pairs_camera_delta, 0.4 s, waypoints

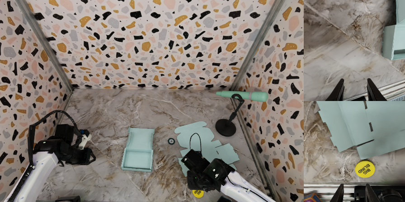R 191 359 707, -1 55 83, 100 6 -2, 33. L -286 269 748, 30 45 84, 95 -12 -28, 33. Camera 859, -1 -65 -76

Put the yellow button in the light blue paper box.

R: position x=+15 y=+23 z=-10 rotation rx=-6.1 ry=-0.9 rz=-1.7 grip=+2 | L: position x=+0 y=+0 z=+0 grip=+1
